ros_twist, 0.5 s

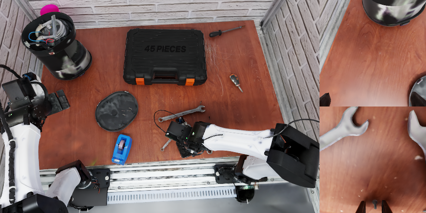R 103 -110 17, 0 0 -100, 34 -94 -1, 18. L 269 404 165, 53 18 -83, 34 -94 1, 94. Camera -21 19 856, 35 -2 -94, -4 -100 1

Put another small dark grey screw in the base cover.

right_twist: {linear: {x: 0.000, y: 0.000, z: 0.000}, angular: {x: 0.00, y: 0.00, z: 0.00}}
right_gripper: {position: 0.019}
left_twist: {linear: {x: 0.000, y: 0.000, z: 0.000}, angular: {x: 0.00, y: 0.00, z: 0.00}}
left_gripper: {position: 0.094}
